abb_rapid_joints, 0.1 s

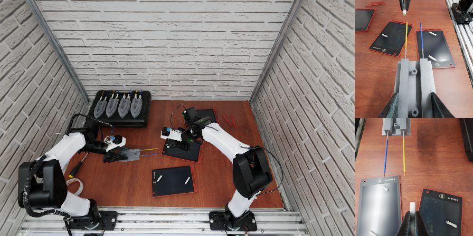R joints 29 96 76 -46 -36 -55, 294 -36 166, 0 66 -75, 100 0 1, 5. L joints 5 86 57 -61 55 89, 255 184 155, 5 -82 -58, -100 -7 1, 42. Camera -134 -58 910, 63 0 -78, 0 -100 1
T_ROB_R: MoveAbsJ [28.5,96.3,75.7,-45.7,-35.7,-54.8], vmax, fine, tool0;
T_ROB_R: g_MoveTo 5.3;
T_ROB_L: MoveAbsJ [4.8,85.9,57.1,-60.7,54.8,89.0], vmax, fine, tool0;
T_ROB_L: g_MoveTo 41.7;

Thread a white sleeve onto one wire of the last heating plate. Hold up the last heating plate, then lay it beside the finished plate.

T_ROB_R: MoveAbsJ [29.5,97.0,78.3,-48.7,-39.4,-57.0], vmax, fine, tool0;
T_ROB_R: g_MoveTo 0.0;
T_ROB_L: g_MoveTo 0.0;
